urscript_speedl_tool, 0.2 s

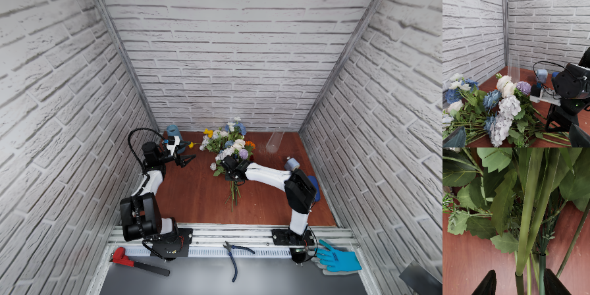R 74 818 439, -8 91 41, 100 9 -3, 38. L -148 605 471, 92 1 39, 39 -3 -92, 90. Camera 894, 1 78 63, 100 -1 0

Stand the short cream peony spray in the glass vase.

speedl(in_tool([-0.001, 0.000, -0.002, -0.01, -0.01, -0.01]), a=5) # right
rq_move(149) # right
speedl(in_tool([-0.001, -0.002, 0.000, 0.00, 0.00, 0.00]), a=5) # left
rq_move(1) # left
